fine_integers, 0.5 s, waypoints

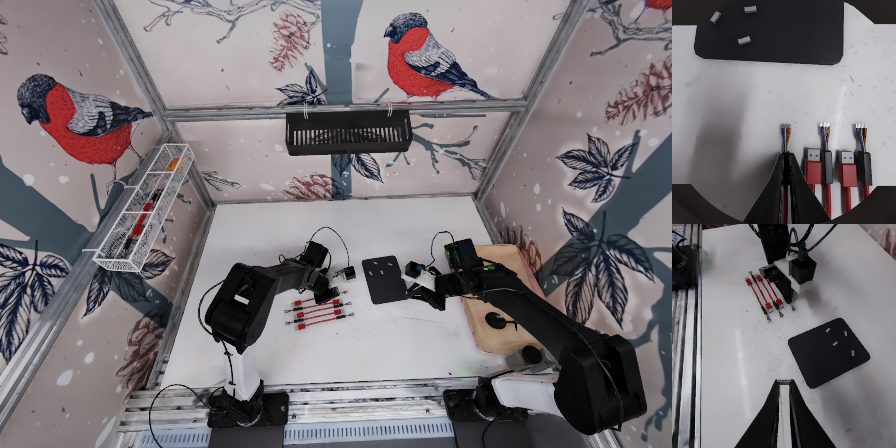R 255 -136 142, 17 68 -72, 96 -26 -1, 12. L 324 77 14, 11 -49 -86, -98 -21 -1, 7. Camera -101 73 891, 64 0 -77, -2 -100 -1
25483,-13633,14240,-20248,-15390,-8115,1182,32425,7724,1413,21375,-17389,5861,681

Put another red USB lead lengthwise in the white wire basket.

25566,-13557,14366,-19966,-15671,-8430,0,32007,7701,4948,21342,-17010,5692,0
